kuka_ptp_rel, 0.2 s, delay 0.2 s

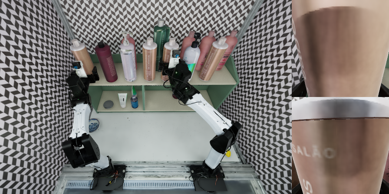R joints 36 102 110 2 31 -5, 483 -60 503, 99 9 11, 9 -100 0, 93. L joints 19 86 80 14 15 -2, 478 427 447, 99 9 12, 9 -100 1, 93. Camera -110 65 899, 63 1 -78, 0 -100 -1

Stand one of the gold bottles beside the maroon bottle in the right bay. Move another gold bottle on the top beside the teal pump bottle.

R: GRIP(94.2)
L: GRIP(94.0)
